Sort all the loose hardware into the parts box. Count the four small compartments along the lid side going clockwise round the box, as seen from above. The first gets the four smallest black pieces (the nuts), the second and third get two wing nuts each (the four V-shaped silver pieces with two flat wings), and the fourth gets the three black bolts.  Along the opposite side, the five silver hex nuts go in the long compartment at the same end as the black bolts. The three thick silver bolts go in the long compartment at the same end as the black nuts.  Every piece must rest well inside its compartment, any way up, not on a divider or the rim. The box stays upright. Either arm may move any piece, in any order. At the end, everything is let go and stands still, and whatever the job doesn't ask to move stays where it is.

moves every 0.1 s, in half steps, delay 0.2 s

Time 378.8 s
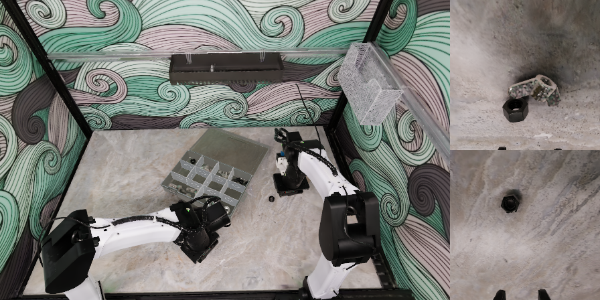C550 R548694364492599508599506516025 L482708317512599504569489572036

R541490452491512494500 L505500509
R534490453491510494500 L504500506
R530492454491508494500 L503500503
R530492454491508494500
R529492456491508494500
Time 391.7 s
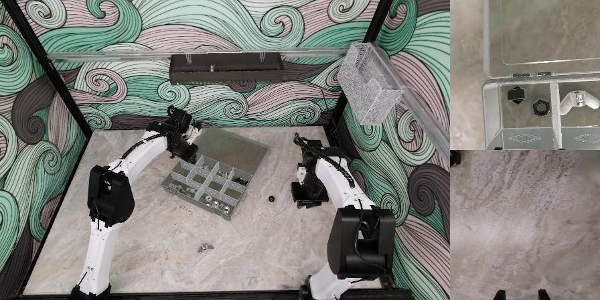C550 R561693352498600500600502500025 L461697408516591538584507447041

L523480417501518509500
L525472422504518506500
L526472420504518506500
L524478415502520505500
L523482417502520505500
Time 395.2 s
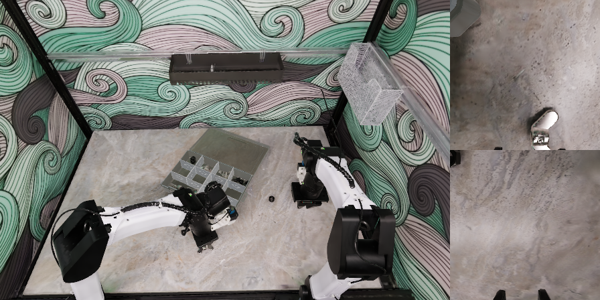C550 R561693352498600500600502500025 L481708333511599509540504408041

L493500484
L497494490
L500492496
L499494497
hold
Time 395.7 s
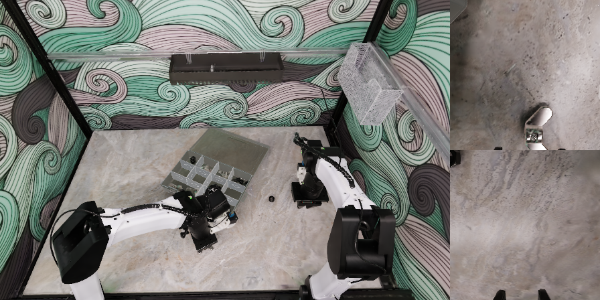C550 R561693352498600500600502500025 L480709331510599508539503408041

hold
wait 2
L495520496494494509500
L491538494490490513500
L488554493489490517500
L486568492487492521500
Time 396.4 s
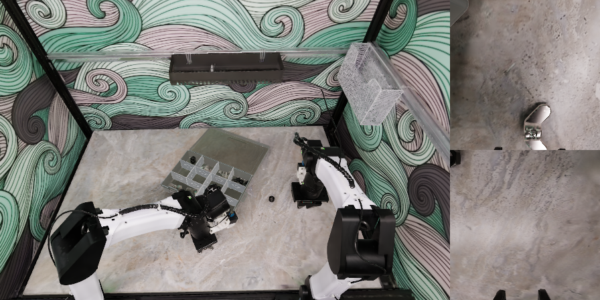C550 R561693352498600500600502500025 L480708330510599508539503408041

L490560494489494517500
L491548496492494514500
L496532498494496509500
L497524501497496507500
L499522502498496506500
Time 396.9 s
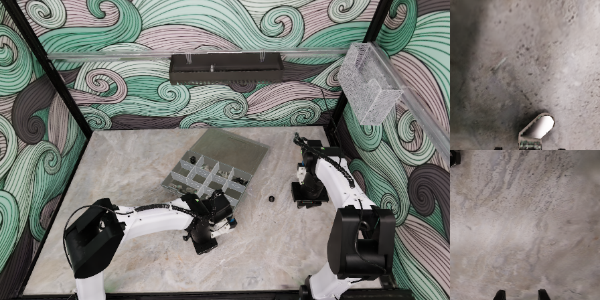C550 R561693352498600500600502500025 L478716329502600502541501409041

L499520502498496506500
L499520502498496506500
L499520502498496506500
L499516502498496504460
L503508503499498502460
L505500504501500498480
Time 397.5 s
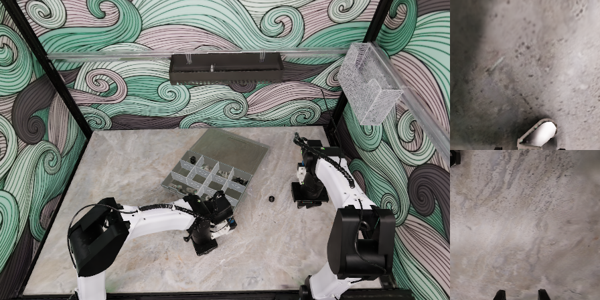C550 R561693352498600500600502500025 L477718328500600501542501409031

L505500504501500498482
L503464503501500498482
L503426503500500500482
L501390503
L496366498
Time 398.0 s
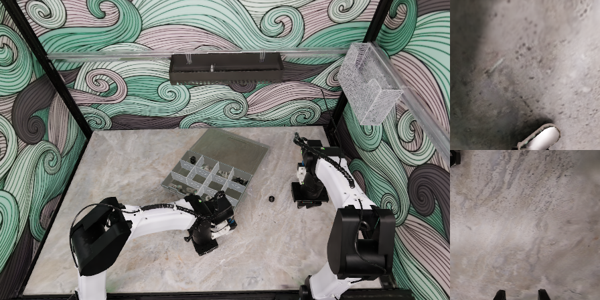C550 R561693352498600500600502500025 L478717329499600501542501409019

L484396491
L476430486
L473466482
L477478487
L486480492
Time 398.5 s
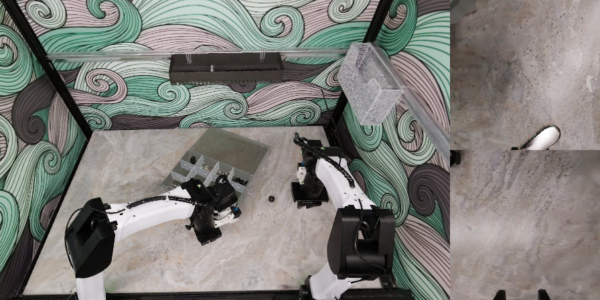C550 R561693352498600500600502500025 L480702330500600501542501409019

L490478494
L493480497
L494482498
L498490499
hold
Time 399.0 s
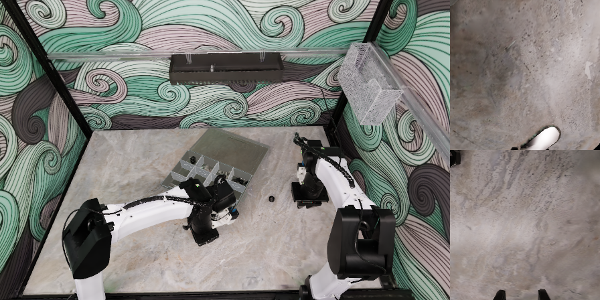C550 R561693352498600500600502500025 L478700329499600500542501409019

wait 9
L501500530504494495490
L501498561511490489490
L504494586515486484490
L507492600516484483490
L514490603516486481490
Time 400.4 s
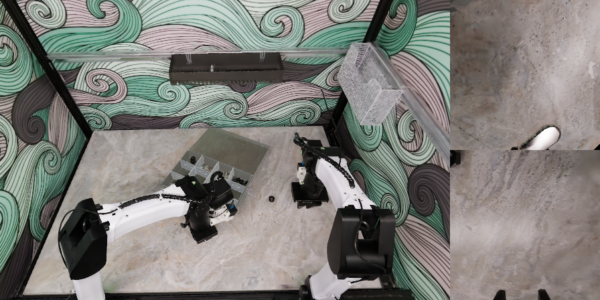C550 R561693352498600500600502500025 L477699332501600502545501411019

L518492604517488479490
L516498604516488481490
L516500604516488481490
L520496605516488481490
L521494608515488478490
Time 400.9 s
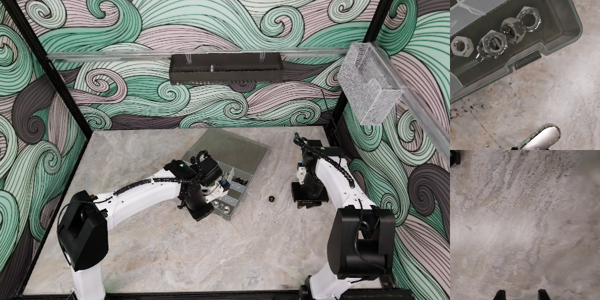C550 R561693352498600500600502500025 L476697350510599511556503417019

L521494608516488476490
L519494607516488476490
L519494607516490476490
L523490609515490474490
L524490611516490472490
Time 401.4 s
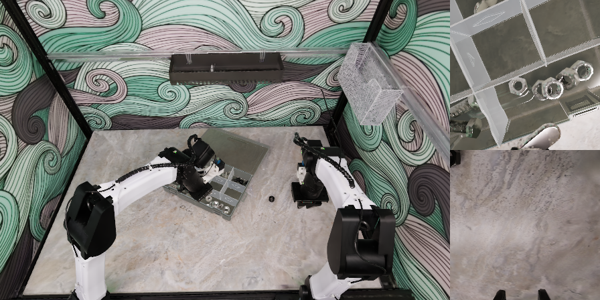C550 R561693352498600500600502500025 L476696368519596520565503424019

L522488610516488472490
L522488610516488472490
L522488610516488472490
L522488610516488470490
L520488610516488470490
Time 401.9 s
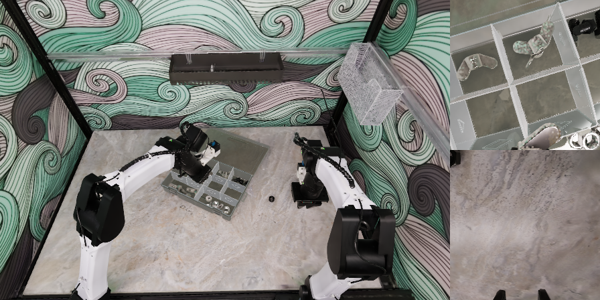C550 R561693352498600500600502500025 L477696386528592528572499430019

L521492601516488472490
L522494595515490474490
L520508577512492477490
L519520564510494480490
L516534545506496485490
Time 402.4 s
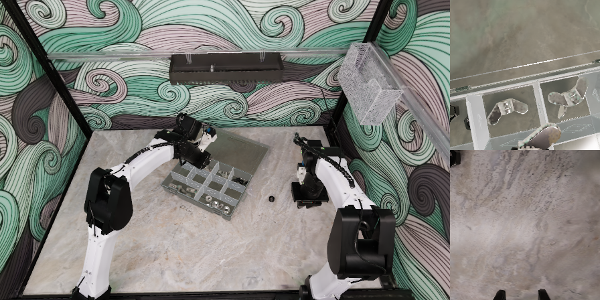C550 R561693352498600500600502500025 L478697402536586536577494437019

L514536534502498490490
L513536527501500492490
L512530524502500494490
L509522525503500493490
L509516525505500493490
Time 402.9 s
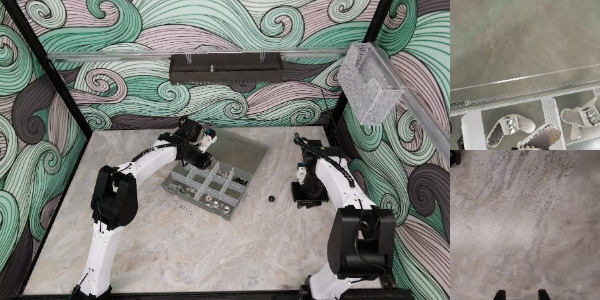C550 R561693352498600500600502500025 L478704405538586534578490438019

L511514526505500493490
L509516525505500493490
L509518525505500493490
L509516525505500493490
L509512525505500493490
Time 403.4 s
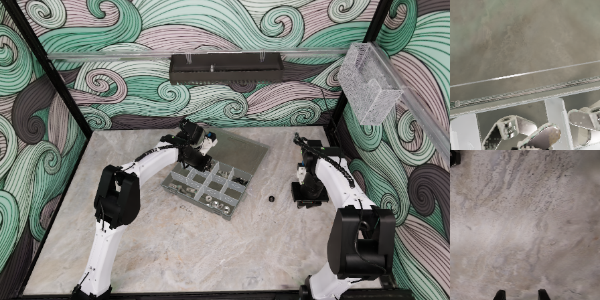C550 R561693352498600500600502500025 L478709405537587532578490439019

L510508523505500493490
L510504523505500493490
L508504523507498494490
L508502523507498494490
L507502520505500493490
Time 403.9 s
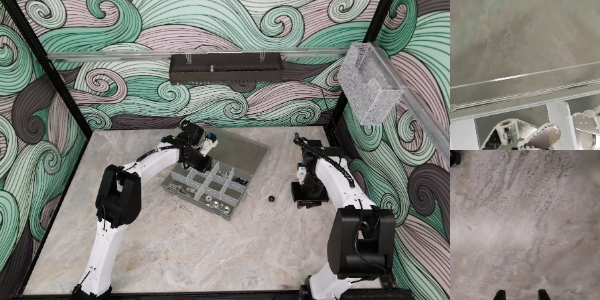C550 R561693352498600500600502500025 L478710405537587532578489439019

L507502520505500493490
L505500515504500495514
L504494510503500497506
L504492506503500497505
L504494502
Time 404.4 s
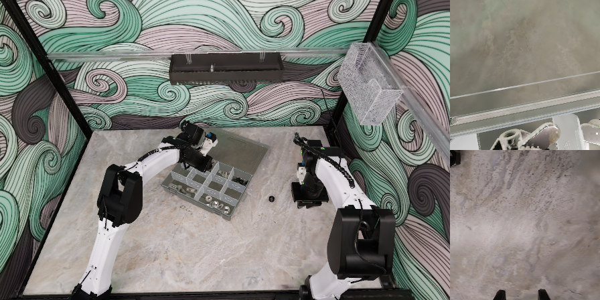C550 R561693352498600500600502500025 L479711407538586533578489439024

hold
L498504495
L498504495
L498504495
L498504495
L498504495
L498504495
L498504495
L498504495
L498502495
hold
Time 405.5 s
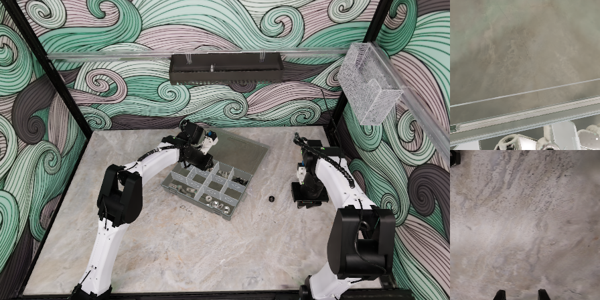C550 R561693352498600500600502500025 L480710408540585534578488439025

hold
L500494500
L500494500
R488510514502504501516 L501464503505500498500
R475518529504506502516 L503434503510500496500
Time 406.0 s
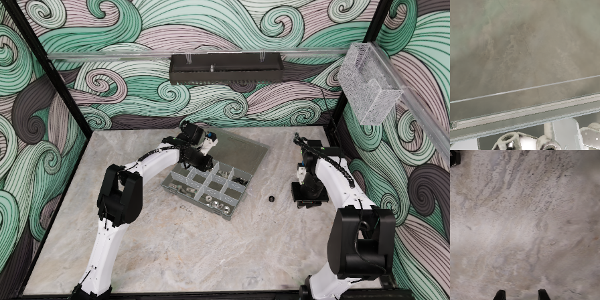C550 R561693352498600500600502500025 L479711408539586534578488439025

R468524537506508502509 L502414505513498494500
R458528550508512501500 L486396492505494498500
R450528560512514503500 L471386482496488500500
R446532569514518503500 L449406466490484503500
R444532574516518504500 L432428455487482506500
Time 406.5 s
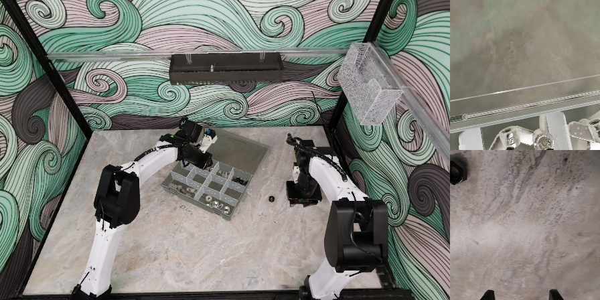C550 R557697356498600501600502497041 L479705407540585535579488439025

R443532576516520504500 L417458445484482508500
R443530576516520504500 L414480441481482510500
R441530576517520507500 L416494440481482510500
R441532576517520507500 L419496439481482510500
R459520554513516505500 L421490440483482510500
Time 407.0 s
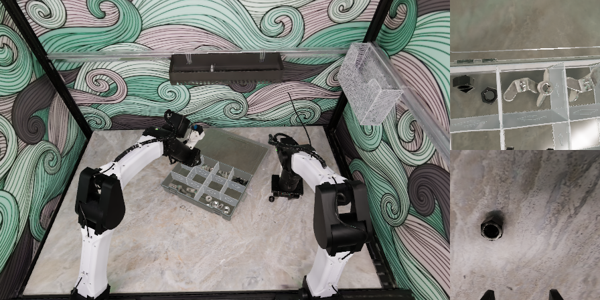C550 R548705368497600507599503488041 L467695398535589531584484448025

R474508537509510504500 L422484442485482509500
R485496520507506503500 L422484442485482511500
R490492515506504502500 L420488442485480511500
R489496511 L418492441484480513500
R490496509 L418496437482482512500
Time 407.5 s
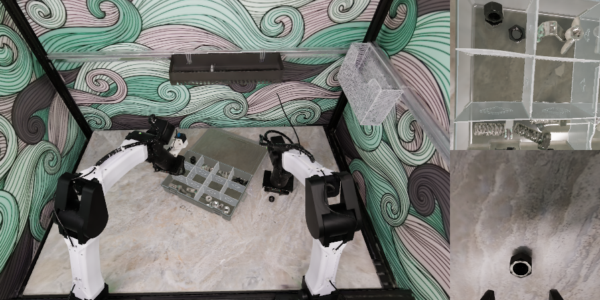C550 R543709374497599511598505482041 L453695387528593524590483460025

R491498507 L418494437482482512500
R494500504 L419494435482482512500
R497500503 L419496433483482515500
L420496431483482515500
L420498431481482516500
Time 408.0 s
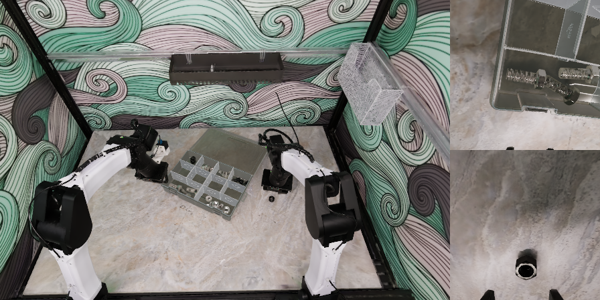C550 R542708376496599513598506481041 L439694376521596518595484472025

L418498430481482516500
L418500430481482516500
L417502428481482516500
L420500426481482516500
L420500426481482516500
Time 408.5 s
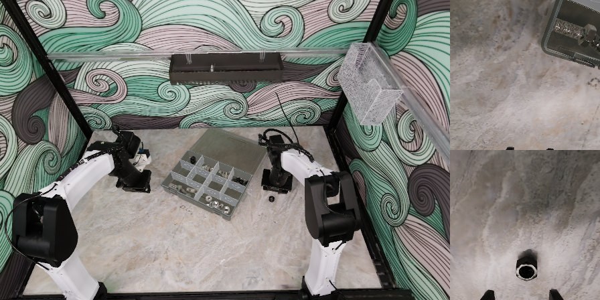C550 R542708376496599513598506481041 L425694365513598512598489485025

L443500443484488513500
L446500446484490513500
L452500448484492513500
L449502445484490513500
L460500454485494511500
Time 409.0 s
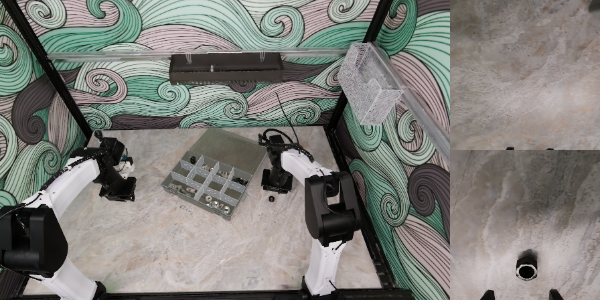C550 R542708376496599513598506481041 L413694357507599507600493495025

L465498458487496510500
L468498461487496510500
L467500459488496508500
L471498460488498508500
L474500463488498508500
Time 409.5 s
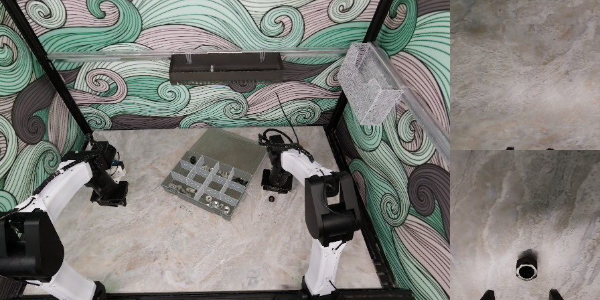C550 R542708376496599513598506481041 L408694352504600504600496501025

L476500464488500508500
L476500464486498507500
L476500464486498507500
L480498468489500506500
L486498471489502506500
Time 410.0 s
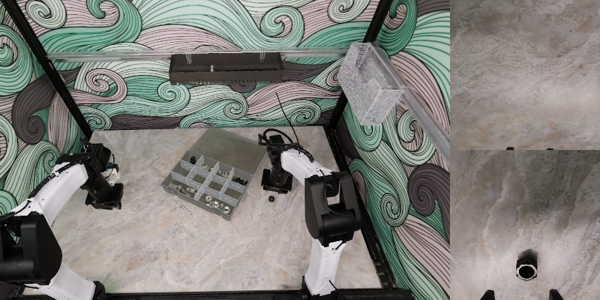C550 R542708376496599513598506481041 L404694350502600503600498504025

L490498472489502506500
L489498474490502504500
L491498475490502504500
L491498475490502504500
L494498478491502505500
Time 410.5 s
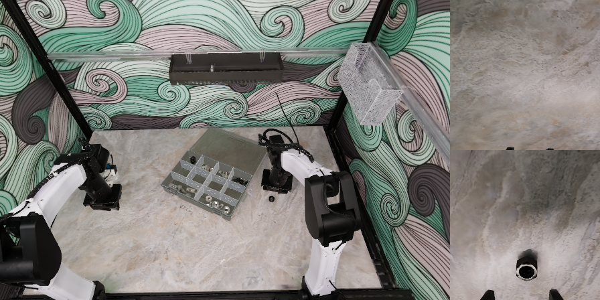C550 R542708376496599513598506481041 L403694349501600502600499505025

L495498485494502504500
L497500492
L499500497
hold
hold
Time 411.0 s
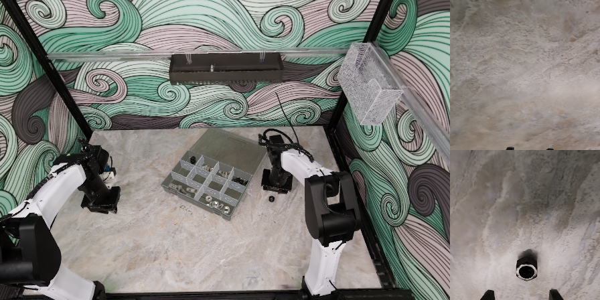C550 R542708376496599513598506481041 L402693346499600498600501504025

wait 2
R499518497494498500500
R499536493488496497500
R499552487484496496500
R501556481482496497500
R502542484486498497500
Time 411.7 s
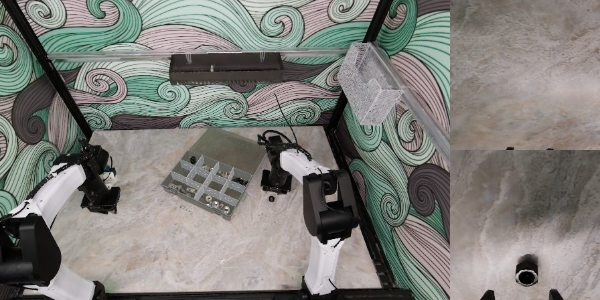C550 R542711376497599510598505481041 L402693346499600497600502504025

R503532486490498498500
R504518491494498498500
R503510493
R503506493
R501506492
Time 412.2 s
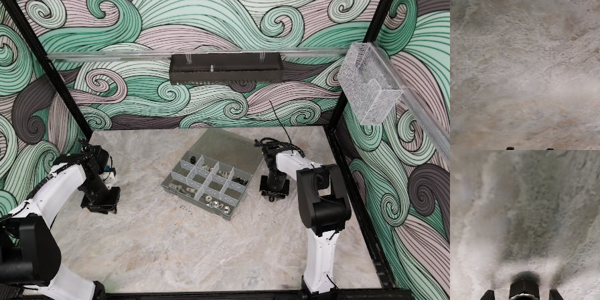C550 R542718374498600503598503481041 L402693346499600497600502504025

R502506490
R502506490
R501506492496498500460
R501506492496498500460
R501506492496498500482
R503506493498500499482
R502468494498500499482
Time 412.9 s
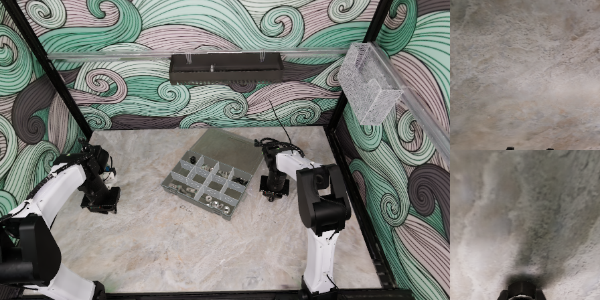C550 R541718374498600503598503482020 L402693346499600497600502504025

R502432494
R502392496
R500358504
R499380502
R504416491
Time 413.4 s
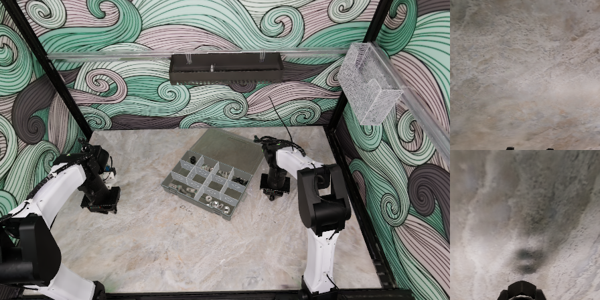C550 R541713374499600500598501482020 L402693346499600498600502504025

R505454483
R503470486
R502470494
R501470498
R501472503506500502490
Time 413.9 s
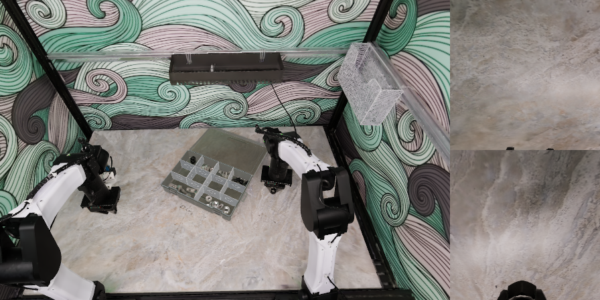C550 R541703374499600499598501482020 L402693346499600498600502504025

R500474504506500500490
R500482506
R500492506
hold
hold
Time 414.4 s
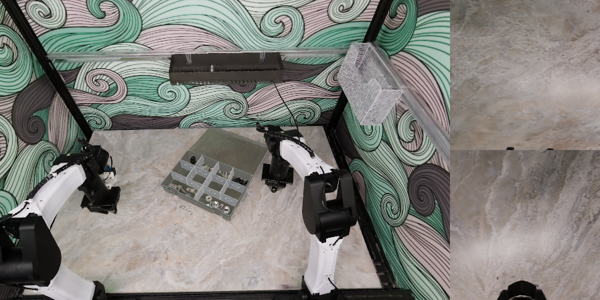C550 R542700373498600501598502482020 L402693346499600498600502504025

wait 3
R500504500
R500504500
R500504500
R500504500
R500504500
R480502479503492503490
R460498460506482507490
R442496440507474509490
R435486437511470511490
R435486441514470514490
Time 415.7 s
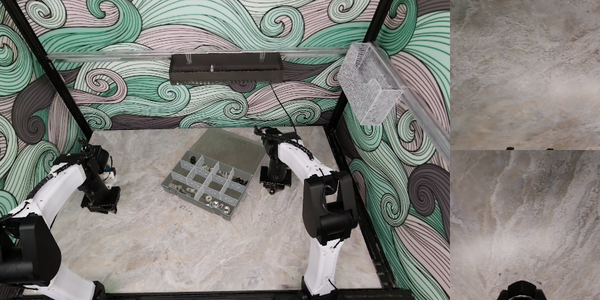C550 R539700370498600502599502487020 L402693346499600498600502504025

R435490441514470514490
R435494441512472513490
R435496443512470513490
R433496443514470512490
R435496443514472512490
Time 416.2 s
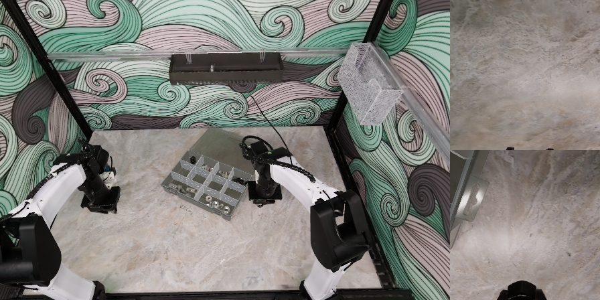C550 R526697356492599508599508507020 L402693346499600498600502504025

R435494443514472512490
R434494445514474512490
R437498447513476512490
R439502447513478510490
R451508456513482510490
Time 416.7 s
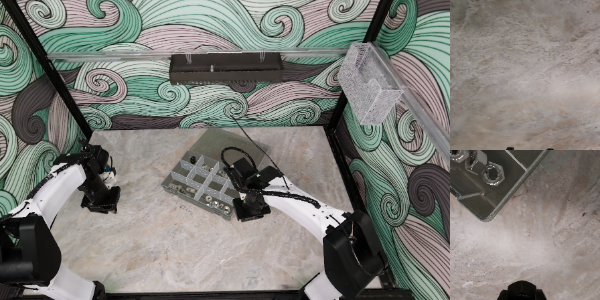C550 R512695343484598513595511530020 L402693346499600498600502504025

R457514463511486509490
R475528477510490506490
R484540487509492504490
R496560494500496494490
R503568499493498486490
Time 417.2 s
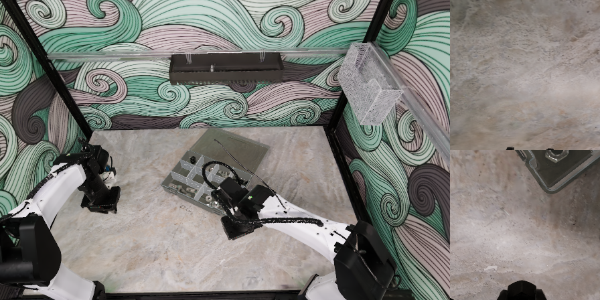C550 R504697332479597515589513544020 L402693346499600498600502504025

R500556504494500489490
R506560500491502485490
R507554499491502485490
R510556496489502485490
R509552495491500485490
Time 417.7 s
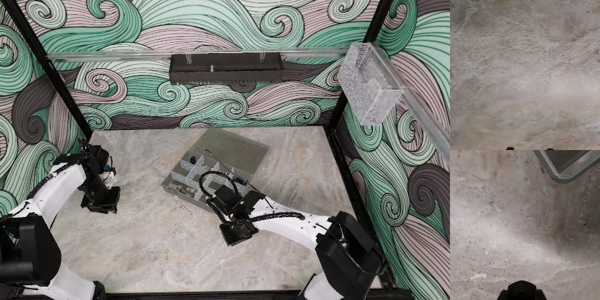C550 R504706331485598509589509545020 L402693346499600498600502504025

R505534498495500491490
R504528500497500492490
R504528500497502492490
R505530498495502491490
R505530498495502491490
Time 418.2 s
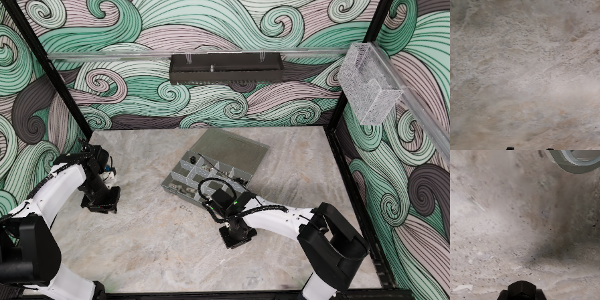C550 R505713330492600504589505545020 L402693346499600498600502504025

R504528500495502491490
R504528502494502493490
R501522503498502495490
R500514504
R498508504
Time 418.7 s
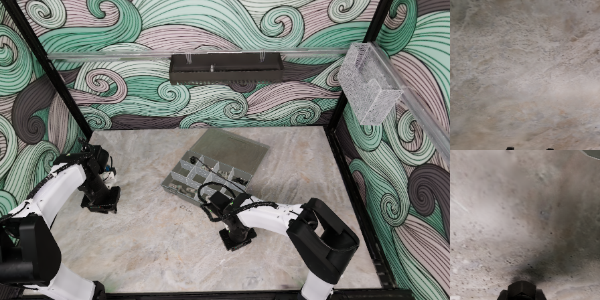C550 R506717329497600500589503545020 L402693346499600498600502504025

R500508504
R501508503
R501508503
R501508503
R502508501
R502504501
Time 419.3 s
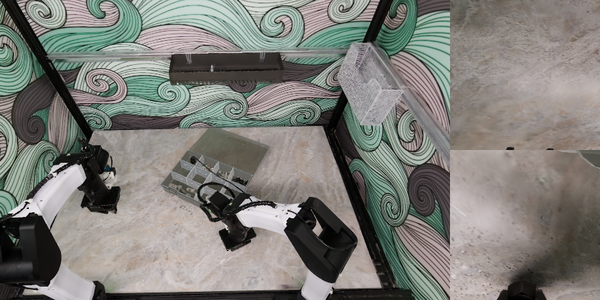C550 R506718330497600500590503544020 L402693346499600498600502504025

R500502500
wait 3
R501502498498498499514
R501500498498498499506
hold
hold
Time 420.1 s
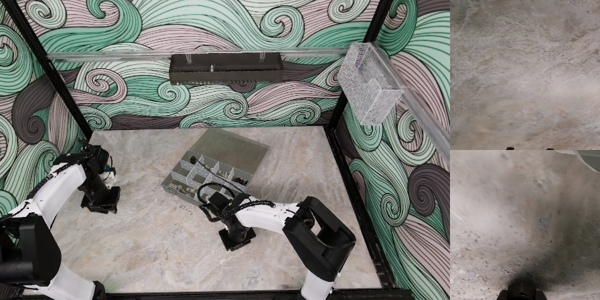C550 R506719330498600500590502544025 L402693346499600498600502504025

R497496501
R497496501
R497496501
hold
hold
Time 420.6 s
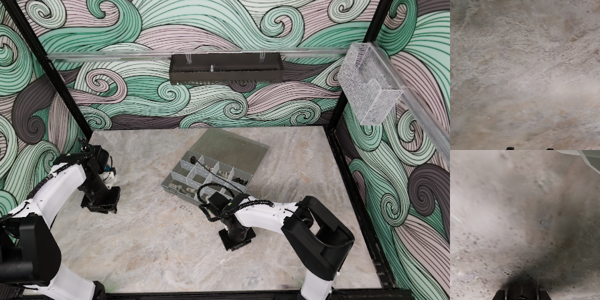C550 R506719330498600500590502544026 L402693346499600498600502504025

hold
R494468504509500510500 L524504495501504498516
R490440509518500520500 L547506491501508498516
R487432510521500523500 L552508489501508498509
R490422509521502523500 L556510484501508498500
R497428503514502519500 L557512478499506497500
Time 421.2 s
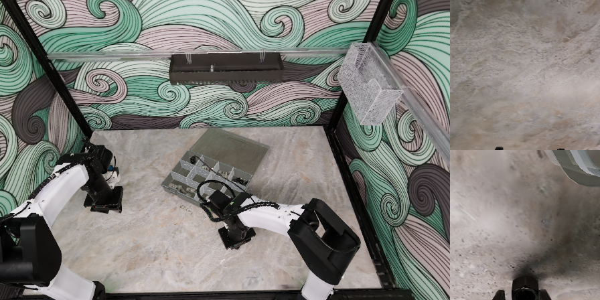C550 R504714331492600505590505544026 L405693346498600498600502500040

R499438502511504515500 L554510479501506498500
R513432510503510508500 L564510476502508496500
R527424519497516503500 L572510477502510496500
R553440524492520499500 L581510475502510494500
R578464521488522497500 L584510474502510494500
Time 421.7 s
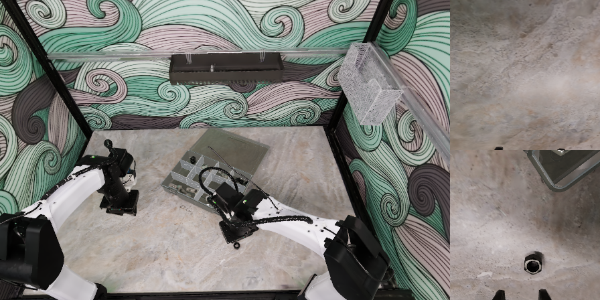C550 R503699333482597514589510544026 L417695345499600498600501492040

R593488510485518494500 L582514473502510494500
R589494508487516495500 L581516475502510496500
R585494509488514497500 L581518477502510496500
R582494510490512498500 L581520477499508497500
R582494511490512498500 L580522478499508497500
